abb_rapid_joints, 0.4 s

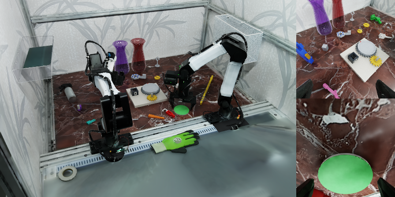R joints 58 86 45 -49 0 87, 122 -114 24, -1 0 -100, -49 -87 0, 94. L joints 3 41 38 -32 35 22, 249 218 218, 69 -54 -48, -62 -79 1, 94. Camera -805 397 861, 76 -26 -60, -32 -95 0
T_ROB_R: MoveAbsJ [57.6,86.3,45.2,-48.6,-0.1,87.1], vmax, fine, tool0;
T_ROB_R: g_MoveTo 94.2;
T_ROB_L: MoveAbsJ [3.0,41.4,38.4,-32.1,35.0,21.6], vmax, fine, tool0;
T_ROB_L: g_MoveTo 94.2;

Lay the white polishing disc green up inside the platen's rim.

T_ROB_R: MoveAbsJ [57.5,86.7,44.5,-47.2,0.0,87.0], vmax, fine, tool0;
